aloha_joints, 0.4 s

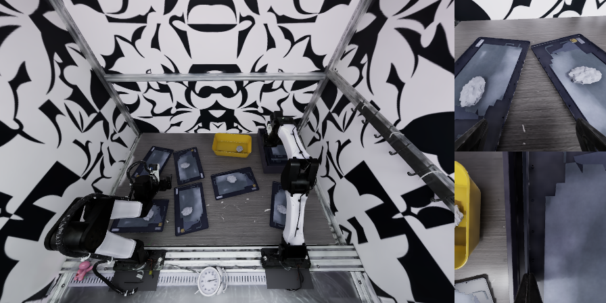R joints 0 133 131 -68 1 0, 530 -306 124, 31 -1 -95, 0 -100 1, 2. L joints -2 90 19 45 0 1, 374 295 52, 88 -3 -47, -4 -100 -2, 94. Camera -49 -55 801, 62 -1 -78, -1 -100 1
[-0.036, 1.573, 0.334, 0.785, 0.003, 0.024, 1.00, 0.007, 2.327, 2.289, -1.191, 0.009, -0.004, 0.02]

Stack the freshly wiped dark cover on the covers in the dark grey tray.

[-0.036, 1.573, 0.334, 0.785, 0.003, 0.024, 1.00, 0.007, 2.289, 2.129, -1.060, 0.003, -0.006, 0.00]
